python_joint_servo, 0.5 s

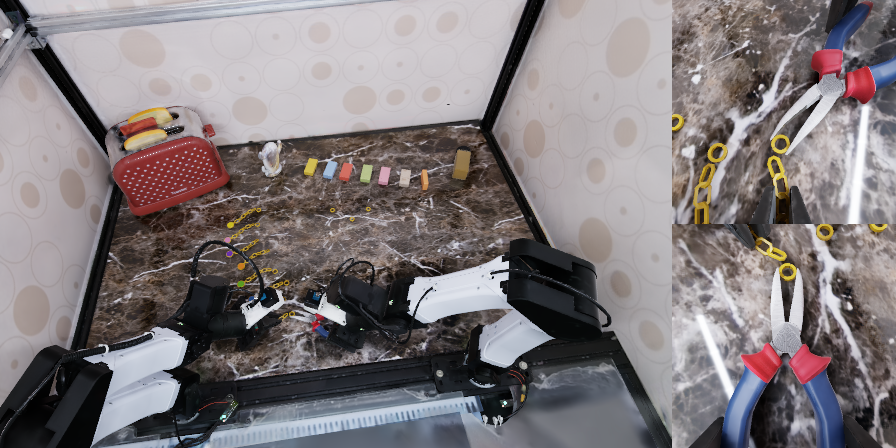R joints 68 83 33 -7 1 1, 126 -12 24, 22 49 -85, 91 -40 0, 65. L joints -27 63 6 8 32 33, 158 124 13, 25 -72 -64, -95 -31 -1, 9. Camera -178 -2 859, 57 -4 -82, -11 -99 -2
right.servo_j([1.192, 1.451, 0.570, -0.128, 0.016, 0.012])
right.gripper.move(0.065)
left.servo_j([-0.474, 1.098, 0.096, 0.137, 0.564, 0.574])
left.gripper.move(0.009)

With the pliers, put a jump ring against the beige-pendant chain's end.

right.servo_j([1.189, 1.452, 0.566, -0.114, 0.012, 0.012])
right.gripper.move(0.076)
left.gripper.move(0.008)
